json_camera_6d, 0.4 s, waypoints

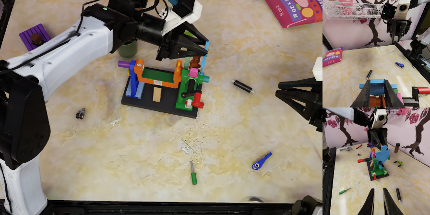R 249 -33 536, -84 -29 46, 48 -81 35, 18. L 88 -136 589, 95 28 14, -21 90 -38, 25. Camera 712, -1 -41 -91
{"right": {"position": [0.249, -0.033, 0.536], "rotation": [-0.270, -0.515, -0.814, 0.475, -0.806, 0.352], "gripper": 0.018}, "left": {"position": [0.088, -0.136, 0.589], "rotation": [0.232, -0.328, -0.916, -0.206, 0.904, -0.375], "gripper": 0.025}}

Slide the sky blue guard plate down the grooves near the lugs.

{"right": {"position": [0.249, -0.033, 0.536], "rotation": [-0.269, -0.514, -0.814, 0.474, -0.807, 0.353], "gripper": 0.018}, "left": {"position": [0.087, -0.131, 0.606], "rotation": [0.231, -0.335, -0.914, -0.203, 0.902, -0.381], "gripper": 0.000}}
